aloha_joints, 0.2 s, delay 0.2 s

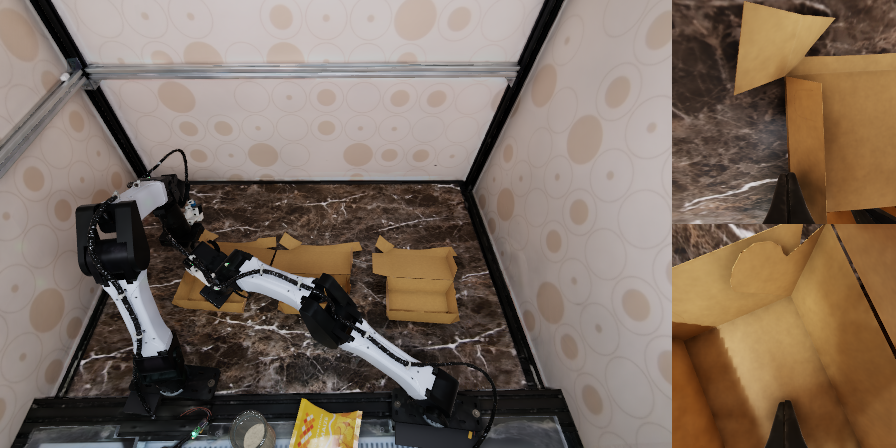R joints 68 158 145 -48 0 0, 237 282 16, 17 45 -88, 93 -38 -1, 0. L joints 14 113 82 -63 3 14, 338 379 56, -6 -8 -100, 1 -100 8, 0. Camera -177 -82 887, 62 5 -78, 10 -100 1
[0.242, 1.968, 1.430, -1.107, 0.060, 0.237, 0.00, 1.188, 2.762, 2.526, -0.842, -0.007, 0.002, 0.00]

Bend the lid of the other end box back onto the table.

[0.231, 1.935, 1.515, -1.149, 0.076, 0.176, 0.20, 1.182, 2.801, 2.496, -0.792, 0.000, -0.008, 0.00]
